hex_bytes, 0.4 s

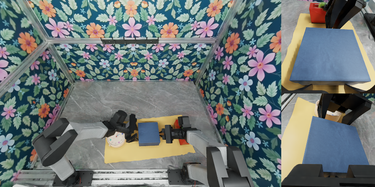R 124 771 281, -83 52 18, -1 -34 94, 10. L -27 777 277, 83 55 0, 5 -7 -100, 69. Camera 806, 0 78 63, 100 0 0

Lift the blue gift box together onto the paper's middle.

7FB8257448057107DADE07FE7FE72F7E87438170F0
